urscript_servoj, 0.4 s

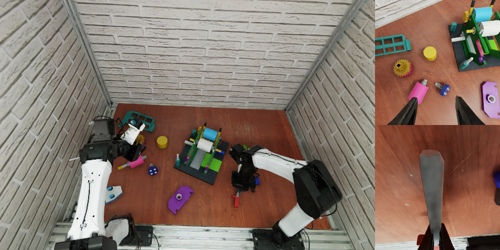R joints 29 97 56 -60 -10 41, 190 -168 40, -25 6 -97, -22 -97 0, 9. L joints 10 64 65 -56 27 33, 286 274 249, 58 -37 -73, -53 -85 0, 49. Camera -111 93 905, 61 -2 -79, 2 -100 4
servoj([0.5071, 1.6935, 0.9780, -1.0391, -0.1675, 0.7110]) # right
rq_move(229) # right
servoj([0.1711, 1.1097, 1.1262, -0.9698, 0.4758, 0.5729]) # left
rq_move(120) # left

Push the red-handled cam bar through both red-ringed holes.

servoj([0.5048, 1.6823, 0.9935, -1.0529, -0.1668, 0.7086]) # right
rq_move(255) # right
rq_move(119) # left
